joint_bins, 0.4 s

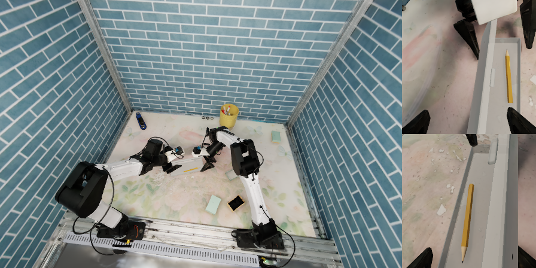R joints 22 145 115 -75 -49 -100, 346 -19 19, -45 63 -63, 87 48 -14, 84. L joints -23 89 41 4 20 38, 337 101 80, 49 -57 -66, -86 -44 -26, 82. Camera -122 -42 861, 64 2 -77, 5 -100 2

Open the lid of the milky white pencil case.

128 129 129 127 128 128 229 128 128 128 128 128 128 224
